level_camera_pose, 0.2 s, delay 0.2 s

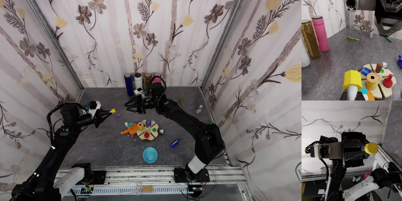R -122 554 417, -98 17 -10, 17 99 4, 36. L -237 606 412, 83 20 51, 52 0 -85, 11. Camera 877, 0 77 64, 100 0 0
R470639354402517490517599504036 L441651353583520551552500415011

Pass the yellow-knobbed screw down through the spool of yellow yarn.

R470638354402517490516599505036 L447642351590511541542502409000
